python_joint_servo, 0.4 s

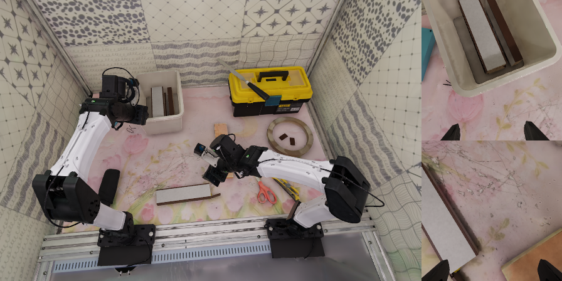R joints 55 82 52 -25 -2 -9, 208 -5 126, 29 49 -82, 88 -47 4, 85. L joints -7 85 81 -51 2 6, 382 257 240, 56 -12 -82, -23 -97 -1, 61. Camera -158 9 920, 52 -2 -85, -4 -100 0
right.servo_j([0.956, 1.431, 0.916, -0.438, -0.043, -0.154])
right.gripper.move(0.085)
left.servo_j([-0.121, 1.489, 1.417, -0.884, 0.030, 0.110])
left.gripper.move(0.061)

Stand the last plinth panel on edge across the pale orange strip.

right.servo_j([1.038, 1.493, 0.864, -0.363, -0.101, -0.240])
left.servo_j([0.014, 1.317, 1.280, -1.032, 0.237, 0.466])
left.gripper.move(0.060)
